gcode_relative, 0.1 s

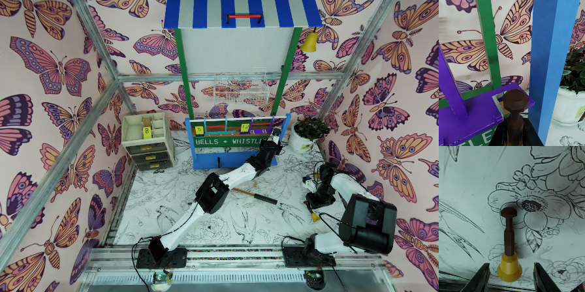R 198 -381 61, -10 -3 -99, 25 -97 0, 42. L 513 -223 202, 90 -43 -6, -43 -90 -4, 13. Camera -115 62 903, 63 0 -78, -1 -100 -1

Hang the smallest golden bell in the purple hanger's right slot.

T1 G91 G1 X0.0 Y0.0 Z0.0 A0.0 B0.0 C0.0 S41.9
T2 G91 G1 X2.1 Y0.3 Z0.9 A0.0 B0.0 C0.0 S6.5
